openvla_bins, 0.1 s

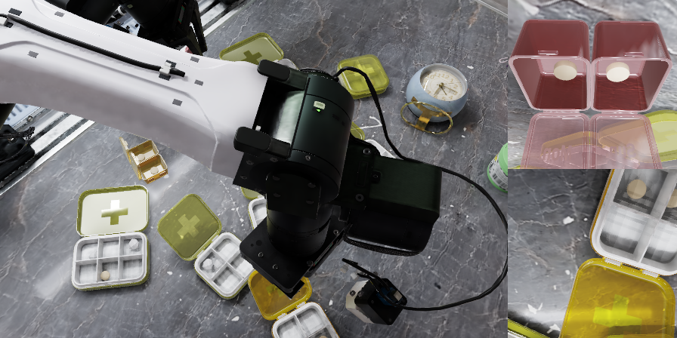R 46 107 490, 5 55 84, -67 64 -38, 49. L -86 -177 652, 49 45 74, 10 -88 47, 24. Camera 569, 0 -46 -89

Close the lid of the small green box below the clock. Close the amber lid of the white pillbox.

126 128 128 124 120 117 136 128 128 127 128 128 128 67
